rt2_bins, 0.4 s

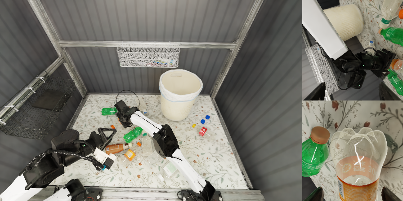R 442 167 60, 40 42 -81, -57 -58 -58, 69. L 204 133 282, 68 -61 -41, -10 48 -87, 66. Camera -62 -59 809, 68 2 -74, 2 -100 -1

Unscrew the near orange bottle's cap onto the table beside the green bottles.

0 128 129 127 129 128 128 65 128 128 128 128 128 128 74
